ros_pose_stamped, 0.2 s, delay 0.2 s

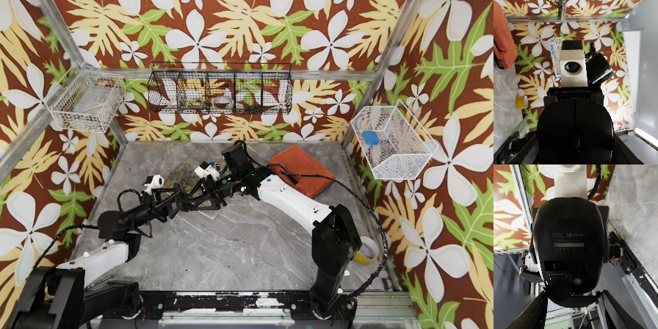R 224 98 279, -38 89 -24, 9 -22 -97, 52. L 251 139 276, 39 -89 23, -11 20 97, 57. Camera -118 -57 882, 63 -1 -78, 0 -100 1
right_pose: {position: {x: 0.2243, y: 0.0979, z: 0.2786}, orientation: {x: -0.771, y: -0.158, z: 0.123, w: 0.605}}
right_gripper: {position: 0.0521}
left_pose: {position: {x: 0.2512, y: 0.1391, z: 0.2759}, orientation: {x: 0.610, y: 0.119, z: 0.166, w: 0.766}}
left_gripper: {position: 0.0565}

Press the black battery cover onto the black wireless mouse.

right_pose: {position: {x: 0.2262, y: 0.0981, z: 0.2809}, orientation: {x: -0.771, y: -0.159, z: 0.118, w: 0.606}}
right_gripper: {position: 0.0485}
left_pose: {position: {x: 0.2509, y: 0.1389, z: 0.2758}, orientation: {x: 0.611, y: 0.119, z: 0.165, w: 0.765}}
left_gripper: {position: 0.0301}
